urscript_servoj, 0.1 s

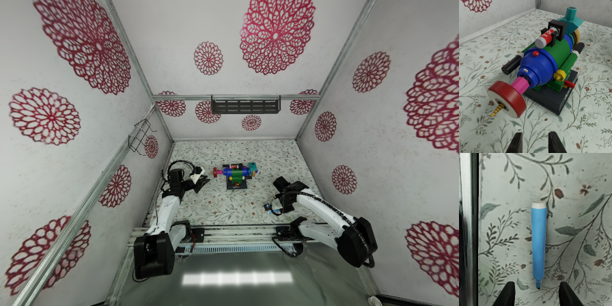R joints 27 62 39 -69 -2 -76, 124 -239 64, 0 1 -100, 98 22 0, 36. L joints 6 58 30 -14 54 33, 263 194 171, 52 -77 -38, -82 -57 2, 22. Camera -137 65 878, 65 -1 -76, -2 -100 0
servoj([0.4625, 1.0815, 0.6771, -1.2027, -0.0317, -1.3289]) # right
rq_move(155) # right
servoj([0.1068, 1.0039, 0.5295, -0.2387, 0.9469, 0.5798]) # left
rq_move(195) # left

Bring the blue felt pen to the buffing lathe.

servoj([0.4619, 1.0791, 0.6762, -1.1997, -0.0334, -1.3354]) # right
rq_move(154) # right
servoj([0.0558, 0.9480, 0.5512, -0.2355, 0.9038, 0.5155]) # left
